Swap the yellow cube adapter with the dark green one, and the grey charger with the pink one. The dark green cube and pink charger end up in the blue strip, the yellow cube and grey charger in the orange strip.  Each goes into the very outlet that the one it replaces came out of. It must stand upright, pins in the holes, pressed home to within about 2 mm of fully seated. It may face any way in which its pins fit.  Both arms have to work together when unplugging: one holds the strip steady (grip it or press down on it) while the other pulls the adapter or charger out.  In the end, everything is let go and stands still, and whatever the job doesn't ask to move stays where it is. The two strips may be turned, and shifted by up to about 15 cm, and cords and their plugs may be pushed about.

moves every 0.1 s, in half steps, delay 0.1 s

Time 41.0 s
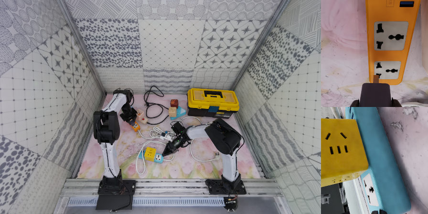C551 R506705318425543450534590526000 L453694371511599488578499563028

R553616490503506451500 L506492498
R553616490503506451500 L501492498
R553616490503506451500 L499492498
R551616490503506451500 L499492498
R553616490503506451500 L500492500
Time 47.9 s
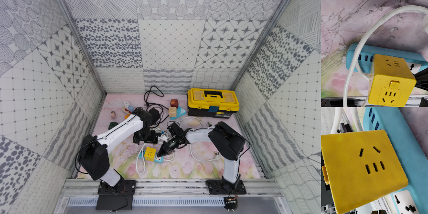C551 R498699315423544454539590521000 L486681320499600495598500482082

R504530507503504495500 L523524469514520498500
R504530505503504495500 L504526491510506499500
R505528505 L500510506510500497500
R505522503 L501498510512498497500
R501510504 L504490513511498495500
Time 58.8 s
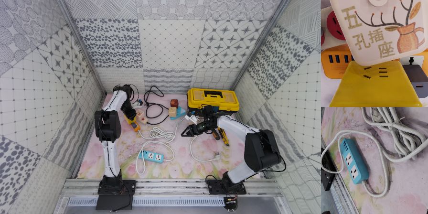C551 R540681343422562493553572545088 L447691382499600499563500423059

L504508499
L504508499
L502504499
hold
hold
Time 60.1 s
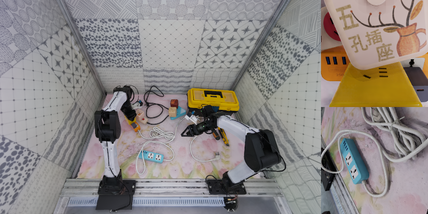C551 R540681343422562492553572545088 L448693381499600500564500423059

L501532496
L501536496494500500490
L501542496494500500490
L500546494492500500490
L500550494491500498490
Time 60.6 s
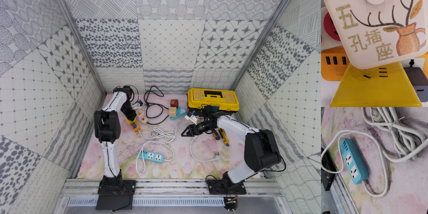C551 R540681343422562492553572545088 L447693381499600501564501423059

L500556494489500499490
L500560494489500499490
L502564491487502499490
L502568491487500499490
L502574491487500499490
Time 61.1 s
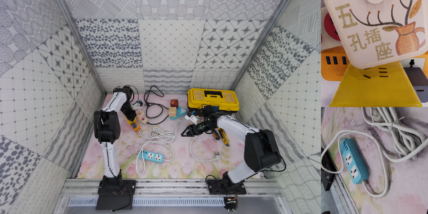C551 R540681343422562492553572545088 L447693381499600502564502423059

L501578489485500500490
L501582489485500500490
L501582489484500500490
L502582491484500500490
L502582491484500500490
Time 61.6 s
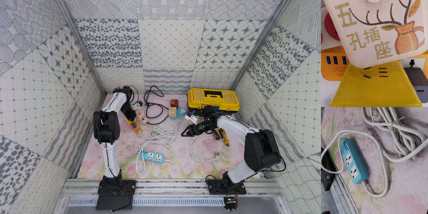C551 R540681343422562492553572545088 L447693381499600503564502423059

L502582491484500500490
L502582491484500500490
L502582491484502500490
L502582491484500500490
L502582491484500500490
L500536494485502500490
L501490498487500499490
L501484498487500499490
L501480498491500498490
L495482495496500499490
L487484497498500501490
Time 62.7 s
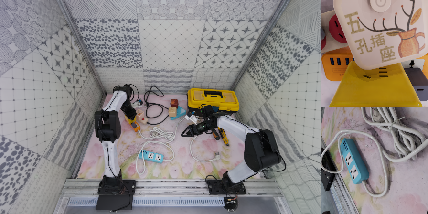C551 R540681343422562492553572545088 L448691382500600500564500423059

L484488500
L484486502
L490488503
L494488502
L496490501
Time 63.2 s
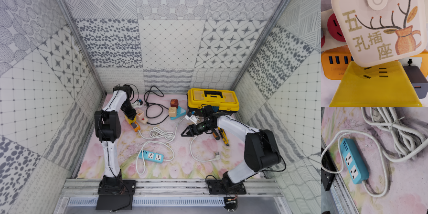C551 R540681343422562492553572545088 L448691382500600500564500423059

L498492501
L496492501
L494492502
L494492502
L494492502
L494492502
L496496501
hold
L498504499
L498504499
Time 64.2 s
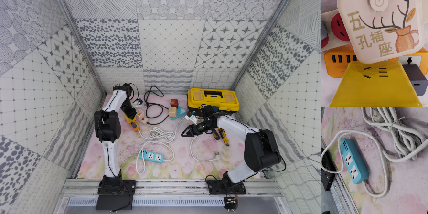C551 R540681343422562492553572545088 L448689382500600500564500423059

L498504501
hold
hold
hold
hold
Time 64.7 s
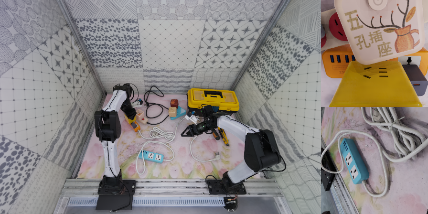C551 R540681343422562492553572545088 L448690382500600500563500423059

hold
L500502500
L499506498
L499508498
L499510496
L501512496
L501512496
L501510496
L499508498
L499508496
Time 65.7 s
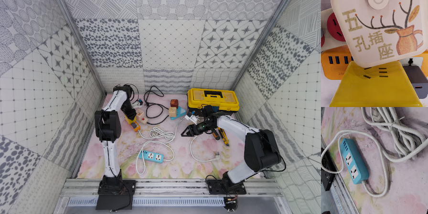C551 R540681343422562492553572545088 L448691382500600499563500423059

L499506498
L501506498
L501504496
L501504496
L499504496
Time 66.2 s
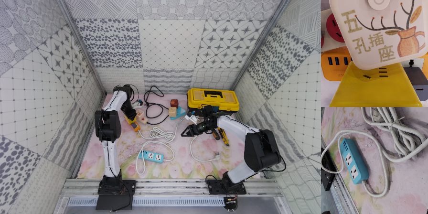C551 R540681343422562492553572545088 L448692382500600499563500423059

hold
L500496500
L500494500
L500492500
L499490498
